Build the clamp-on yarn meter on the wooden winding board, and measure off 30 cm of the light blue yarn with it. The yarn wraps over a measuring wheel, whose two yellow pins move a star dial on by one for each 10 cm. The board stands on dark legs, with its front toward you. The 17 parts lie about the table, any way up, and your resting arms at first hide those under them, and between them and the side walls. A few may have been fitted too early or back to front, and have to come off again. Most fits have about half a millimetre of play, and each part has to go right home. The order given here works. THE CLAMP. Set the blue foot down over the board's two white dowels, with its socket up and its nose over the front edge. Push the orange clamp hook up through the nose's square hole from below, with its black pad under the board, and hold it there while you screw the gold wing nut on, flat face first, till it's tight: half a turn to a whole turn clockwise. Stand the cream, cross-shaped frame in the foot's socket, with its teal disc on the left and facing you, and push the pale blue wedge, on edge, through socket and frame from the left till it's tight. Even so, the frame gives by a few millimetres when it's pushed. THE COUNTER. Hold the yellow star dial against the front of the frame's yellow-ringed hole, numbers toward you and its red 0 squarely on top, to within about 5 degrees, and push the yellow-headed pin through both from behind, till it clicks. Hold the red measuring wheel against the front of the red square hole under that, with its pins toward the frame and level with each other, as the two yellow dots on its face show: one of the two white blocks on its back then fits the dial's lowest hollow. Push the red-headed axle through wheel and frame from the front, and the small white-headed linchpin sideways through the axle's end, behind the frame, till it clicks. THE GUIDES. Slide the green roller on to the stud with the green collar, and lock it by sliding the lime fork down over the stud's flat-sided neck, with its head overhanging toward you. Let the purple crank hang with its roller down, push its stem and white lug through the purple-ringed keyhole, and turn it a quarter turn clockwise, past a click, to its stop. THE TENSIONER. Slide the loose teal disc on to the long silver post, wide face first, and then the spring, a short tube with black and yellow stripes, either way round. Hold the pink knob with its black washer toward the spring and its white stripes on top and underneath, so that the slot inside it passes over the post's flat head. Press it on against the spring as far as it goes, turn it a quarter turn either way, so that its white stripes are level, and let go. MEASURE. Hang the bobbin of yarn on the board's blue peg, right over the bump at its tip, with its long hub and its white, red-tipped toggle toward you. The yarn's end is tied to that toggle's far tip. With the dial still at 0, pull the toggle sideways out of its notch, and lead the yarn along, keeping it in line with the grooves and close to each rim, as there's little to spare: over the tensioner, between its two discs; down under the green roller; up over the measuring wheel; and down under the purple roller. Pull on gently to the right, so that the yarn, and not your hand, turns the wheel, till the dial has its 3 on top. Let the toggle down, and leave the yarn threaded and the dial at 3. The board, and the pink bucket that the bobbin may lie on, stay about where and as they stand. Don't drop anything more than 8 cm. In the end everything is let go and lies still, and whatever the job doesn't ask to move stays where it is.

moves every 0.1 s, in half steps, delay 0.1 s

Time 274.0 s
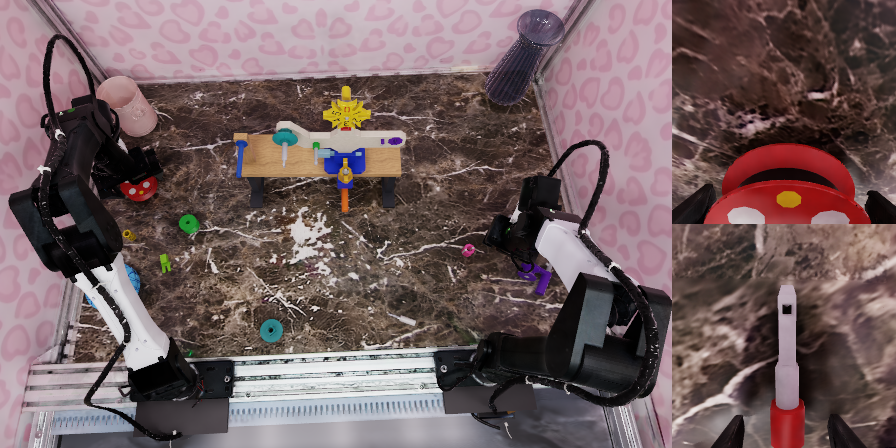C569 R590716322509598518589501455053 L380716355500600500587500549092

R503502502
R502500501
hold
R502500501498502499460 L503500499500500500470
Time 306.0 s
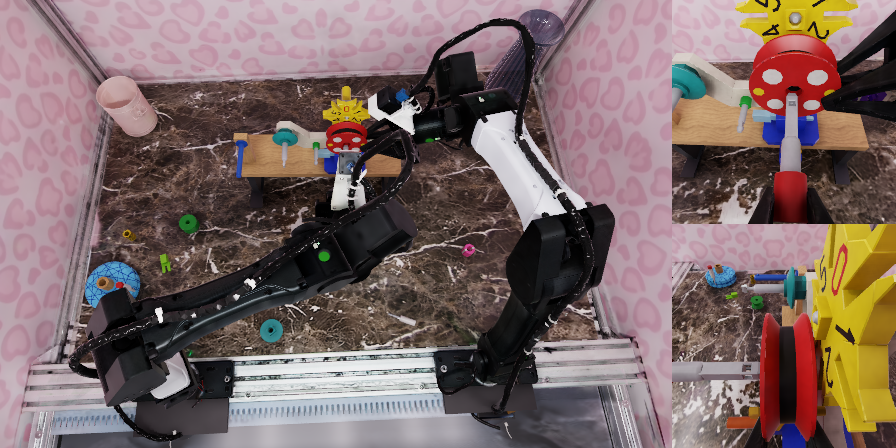C569 R509661352409542500500500600024 L501659331498549587600503500019

L503498502
hold
hold
hold
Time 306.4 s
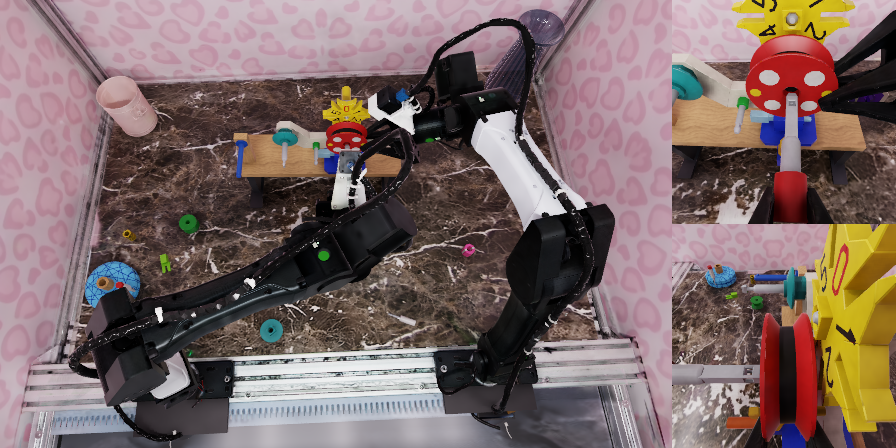C569 R509660352409542500500500600024 L501659331499549587600502500019

hold
L499498506
L500498512
L501498514
L502496515501498498490
L501496517
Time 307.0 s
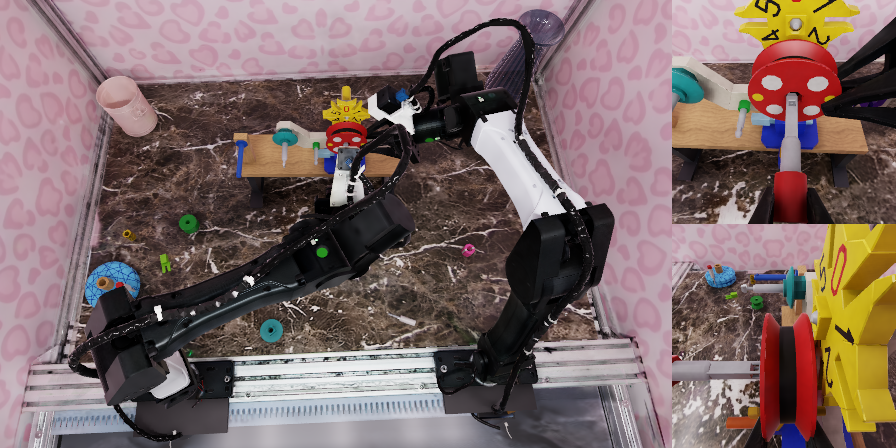C569 R509661352409542500500500600024 L500659333499549587600502500019

L502494520501496498490
L501494522
L500494523503496499490
L499496525504496500490
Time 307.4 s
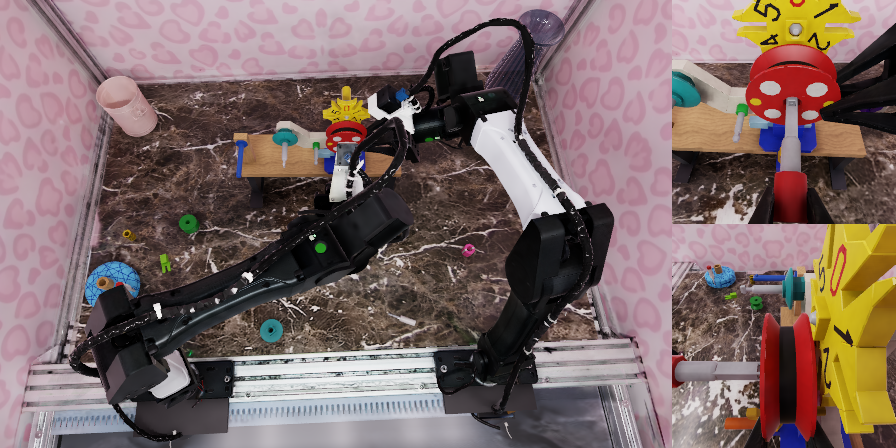C569 R509660353409542500500500600024 L500659334500550587600500500019

L499496528504494500490
L499496528504494500490
L501496529504494500490
L499496528504494500490
